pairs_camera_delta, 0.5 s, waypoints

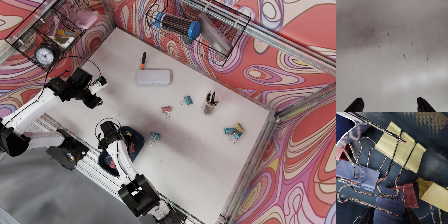R -210 185 969, 2 31 95, 3 -95 31, 30. L -358 -66 967, 21 12 97, 68 70 -23, 56. Camera 1037, 0 -30 -95

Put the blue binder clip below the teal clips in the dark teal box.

R: position x=-7 y=-1 z=-1 rotation rx=+0.1 ry=-1.3 rz=+0.6 grip=+11 | L: position x=+0 y=+0 z=+0 rotation rx=+0.0 ry=+0.1 rz=+0.0 grip=+1
